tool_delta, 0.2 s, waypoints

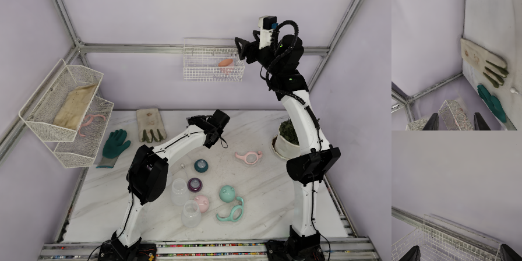R 189 341 726, -50 -16 85, 87 -8 49, 77. L -13 666 606, -47 45 76, -1 86 -51, 32. Camera 870, 2 76 65, 100 -2 0

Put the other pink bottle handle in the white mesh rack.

R488501504500497501499 L524511479499511505501
